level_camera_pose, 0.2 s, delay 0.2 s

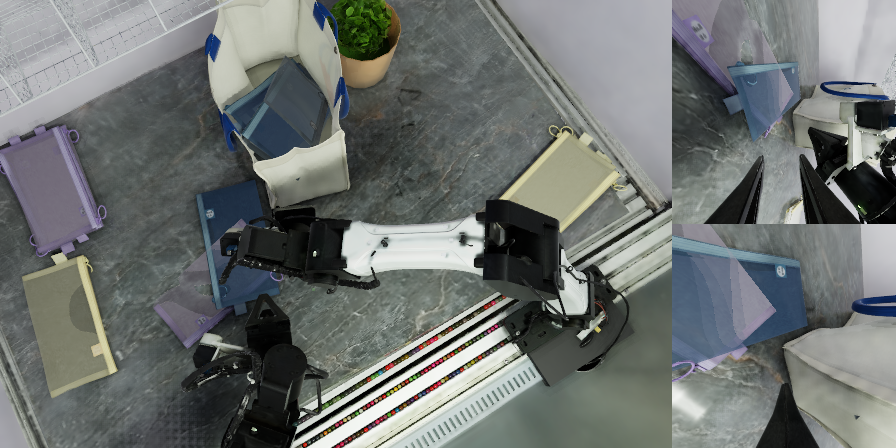R -90 931 247, -30 80 52, -2 -55 83, 0. L -115 923 100, -19 53 83, -1 -84 54, 36. Camera 1010, 0 97 26, 100 0 0
R477733312470580552498445583000 L471731275481553583499416554036

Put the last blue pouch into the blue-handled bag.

R450738321451567555470428562000 L470733272479549585490413548037
